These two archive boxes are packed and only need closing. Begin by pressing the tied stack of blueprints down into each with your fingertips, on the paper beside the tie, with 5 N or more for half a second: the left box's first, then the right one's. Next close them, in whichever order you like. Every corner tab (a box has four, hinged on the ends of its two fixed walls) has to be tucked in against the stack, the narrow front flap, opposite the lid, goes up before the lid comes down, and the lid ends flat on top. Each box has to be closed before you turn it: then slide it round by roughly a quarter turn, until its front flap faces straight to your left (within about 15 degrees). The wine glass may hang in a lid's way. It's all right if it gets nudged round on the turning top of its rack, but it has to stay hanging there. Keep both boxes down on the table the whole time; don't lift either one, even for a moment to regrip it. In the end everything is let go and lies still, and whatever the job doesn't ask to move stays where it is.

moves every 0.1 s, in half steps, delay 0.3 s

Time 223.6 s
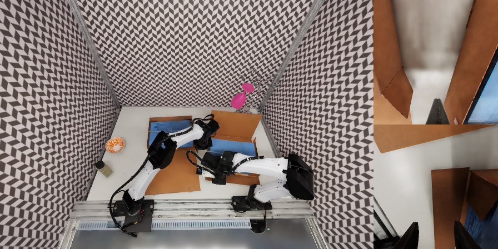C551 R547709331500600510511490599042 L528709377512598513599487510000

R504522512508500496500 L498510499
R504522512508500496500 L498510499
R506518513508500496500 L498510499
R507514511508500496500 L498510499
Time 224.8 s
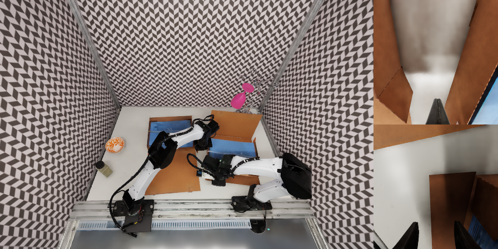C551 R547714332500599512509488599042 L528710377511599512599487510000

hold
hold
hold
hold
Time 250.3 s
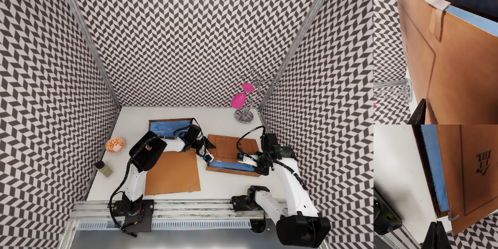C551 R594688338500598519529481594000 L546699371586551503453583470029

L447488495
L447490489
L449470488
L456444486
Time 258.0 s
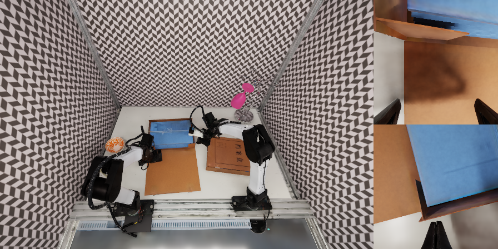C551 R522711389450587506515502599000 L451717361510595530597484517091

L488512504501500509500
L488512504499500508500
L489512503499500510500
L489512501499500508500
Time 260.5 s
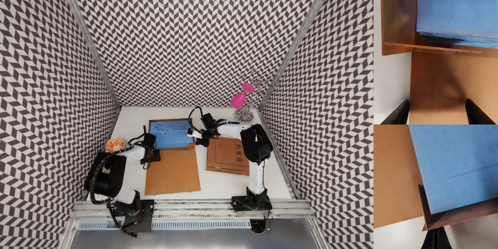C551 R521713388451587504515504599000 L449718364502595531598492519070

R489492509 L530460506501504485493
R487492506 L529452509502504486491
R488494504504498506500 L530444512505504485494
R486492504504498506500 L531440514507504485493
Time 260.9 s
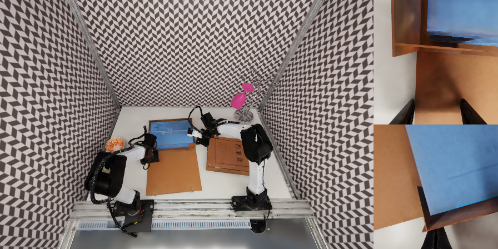C551 R521712388452588505516504599000 L449718363499596529598495520055

R486494504503496505500 L532438517509502484500
R487494502503496505500 L532444519509504484500
R487494502503496505500 L534450519512504483500
R489494501503496505500 L525454519512504483523
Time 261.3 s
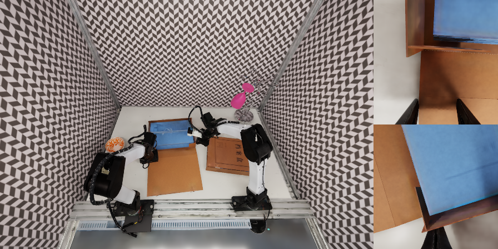C551 R521712389453588505517503599000 L448716362498597526598496520046

R492496499 L511456518511502487524
L494458513510504476523
R504500499 L482458509508510463511
R507502498 L484458505509514453508
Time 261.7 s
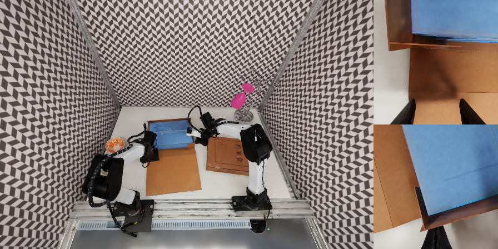C551 R519712389451587506515502599000 L450713362503596526598492519061

R507500498 L495464496507522446500
R507502498 L512470489506528443500
R507502498 L519472487507528441500
R507502498 L525476487505528441500
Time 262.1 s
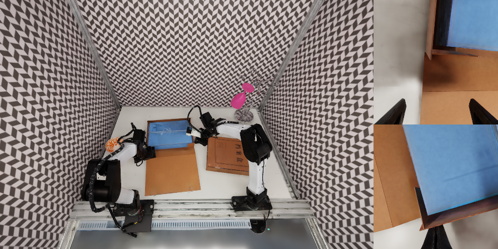C551 R519711389450586506515501599000 L444711363515595528595478522079

R505502497 L528474490507528441500
R505502497 L527468496509526440500
R505502497 L522460503514526439500
R505502497 L516458508514524439500
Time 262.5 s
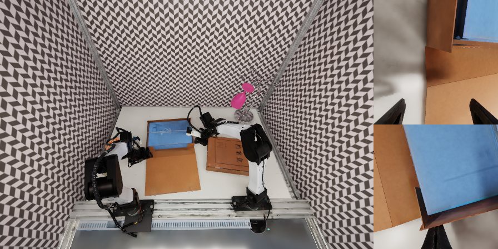C551 R519711389450586506514501599000 L442711361537589525589458517079

R505502497 L515458505514522439500
R505502497 L520464504515516454500
R504502499 L524468504514512469500
R504502499 L524470504514508482500
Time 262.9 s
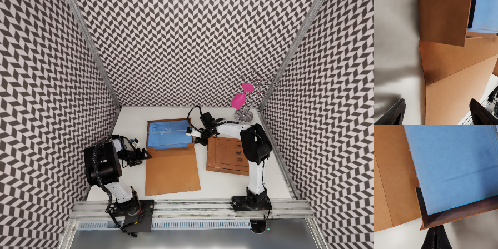C551 R519711389450586506514502599000 L442712359561577519576436512079

R504502499 L522476505511504487500
R504502499 L519482506508502488500
R504502499 L518484504506502487500
R504502501 L515482505506502489500
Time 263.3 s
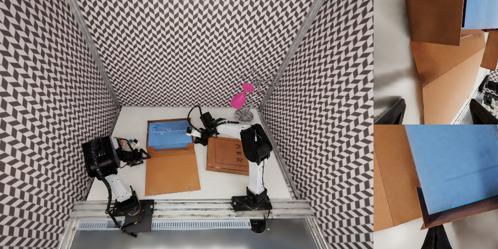C551 R519711389450586505514502599000 L443712359573566518567426506079

R504502501 L513480506506500489500
R504502501 L513480506505500491500
R504502501 L513480506505500491500
R504502501 L513480506505500491500
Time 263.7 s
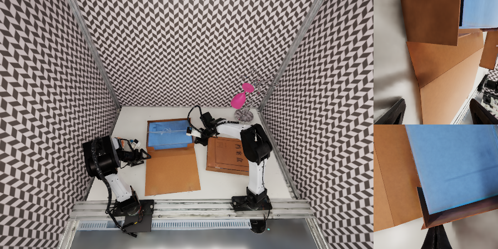C551 R519711389450586505514502599000 L444712359574565518566425505079

R504502501 L511482506505500491500
R504502501 L508484502504500493500
L504488501
L502492501
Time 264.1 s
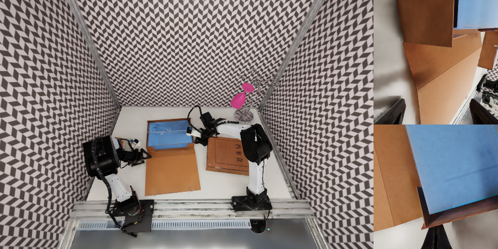C551 R519711389450586505514502599000 L444711360575564518564423505079

L499494502
L497496501
L497498501
L497498503
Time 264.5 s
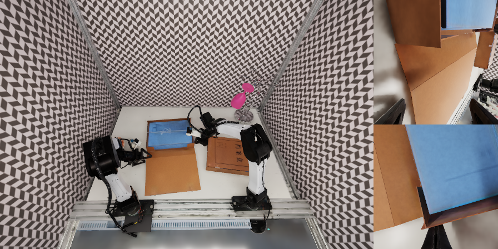C551 R519711389450586505514503599000 L446710360577561519562421504079

L497498503
L497498503
L497498503
hold
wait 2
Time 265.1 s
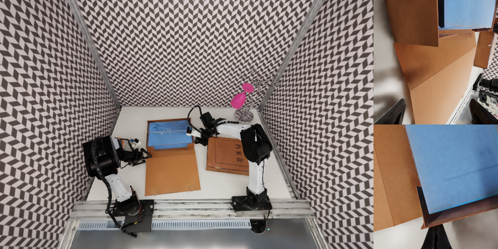C551 R519711389450586505514502599000 L446710360577561519562421504079

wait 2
L503508497499498502500
L506516494499494502500
L512516496
L519516494
L525512500
L529510501
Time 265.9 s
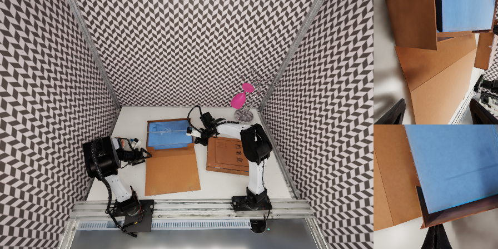C551 R519711389450587505515502599000 L446710360576562521562422503079

L530508499
L525506500
R513480500499500516514 L519500500
R525458502498500531509 L517494499
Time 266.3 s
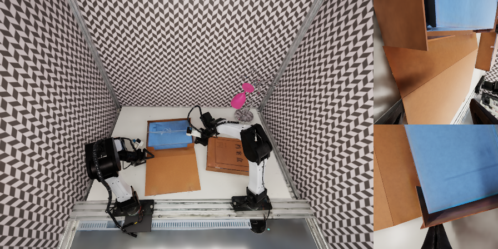C551 R519711389450587505515502599000 L449711360575562521563423503080

R528438497500496546514 L515490501492490491500
R521416494505492556506 L511486504485484487500
R501406479514484561513 L509484505482480484500
R489408463515480562509 L508482509478476482500
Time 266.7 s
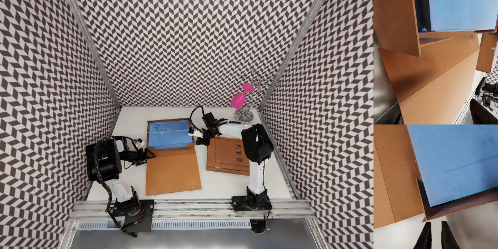C551 R523712389447585504516506599011 L451710360574564521564424505080

R481416448520474561512 L506470515476472477500
R482418446525472559508 L504460520475468475500
R481420448532472557511 L504454527474464470500
R484420453537474554507 L505450531475462468500
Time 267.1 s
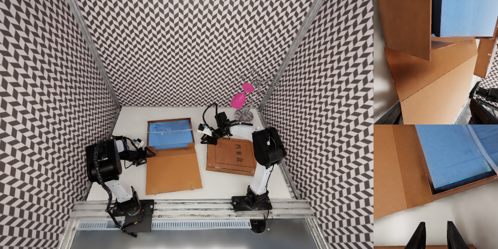C551 R528704387430572505515507599025 L451710361574563522562423513080

R485422457542474552509 L503450535475462467500
R488422460544472550506 L502450539475464467500
R488426465548474545508 L500452540477464467500
R490432465551474542505 L498454544479466468500
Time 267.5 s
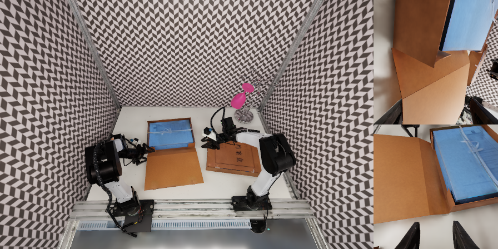C551 R526696377414551503503499600040 L450705364575560527551421534080

R492438468551476536507 L500460540483470469500
R494444475546480532505 L500464538488476473500
R496448480542484526500 L501468534491480476500
R497458484533486521500 L503472528496486480500
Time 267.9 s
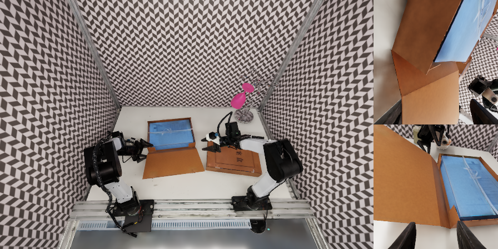C551 R525690372406534502495480598049 L449701368576556533536422551080

R497460484534488519500 L501474528497488482500
R497462482534488518500 L501476528499488483500
R499464479536488518500 L501476530499488483500
R499466483532488517500 L502478526503492484500
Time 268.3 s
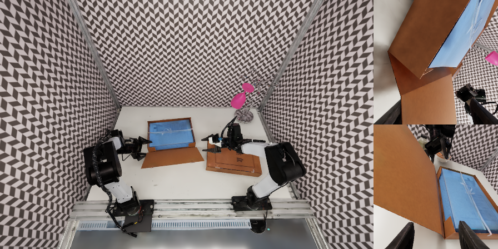C551 R524686370403525501492464593053 L449699371576554536526424560080

R500470487525490513500 L501480521504494487500
R499474489518492510500 L502482520506496489500
R501480492511494506500 L501484517507498492500
R501482490509496505500 L501486515506500494500
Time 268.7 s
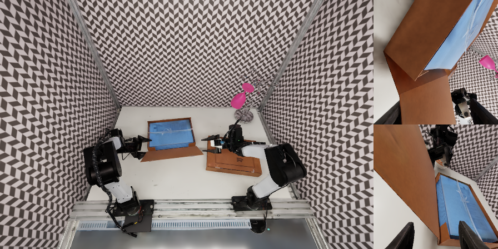C551 R524683369402519501491453588053 L449698373576552538519425563080

R501484490507496504500 L502486513506500494500
R501486492504496506500 L502488513506500494500
R499492496 L501494509
hold
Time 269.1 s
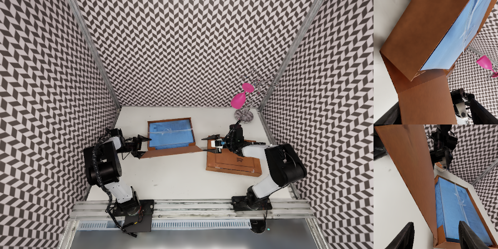C551 R524682369401517500491449585053 L449697374577550539517424563080

L499504502
L498508499
R500504500 L498508499
R500504500 L499508497
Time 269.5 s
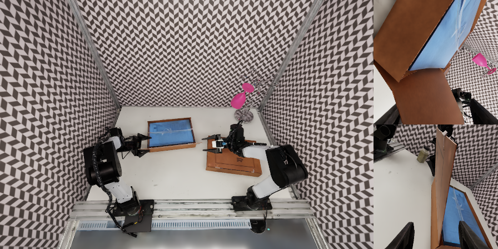C551 R524680368401515499491446583053 L449695375578547541515422561080

R500504500 L499508497
L499508497
L499506497
L499506497
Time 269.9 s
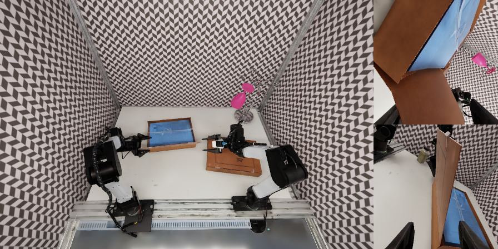C551 R524680368401515499491447584053 L449695376579546541515422561080

L499506497
R484498511496498499500 L499506497
R468496521490496499500 L499506497
R443494519492496499500 L499506497
R422490508 L499504497
R434476529491500501487 L499504497
R454460563484504503487
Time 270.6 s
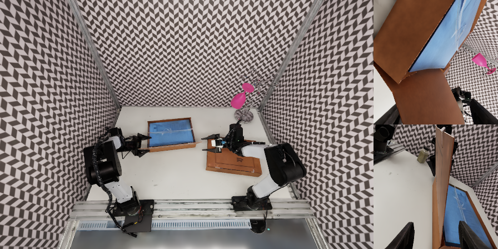C551 R523680369401515498491449585053 L449695376579547541515422561080

R475458576487508502493
R486466569474508502500 L475490494
R491482558460506500500 L447480489
R491488560448506500493 L438474496508504513489
